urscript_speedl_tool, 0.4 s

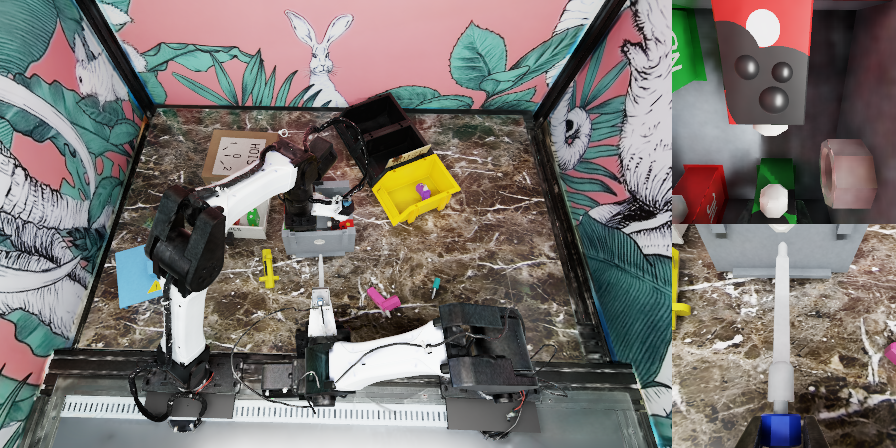R -28 803 205, -4 65 76, 100 0 5, 21. L -79 805 426, -1 100 0, 5 0 -100, 20. Camera 875, 0 88 47, 100 0 0

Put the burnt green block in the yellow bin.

speedl(in_tool([0.000, 0.000, 0.000, 0.00, 0.00, 0.00]), a=5) # right
rq_move(255) # right
speedl(in_tool([0.016, 0.001, 0.000, -0.01, -0.05, -0.01]), a=5) # left
rq_move(206) # left
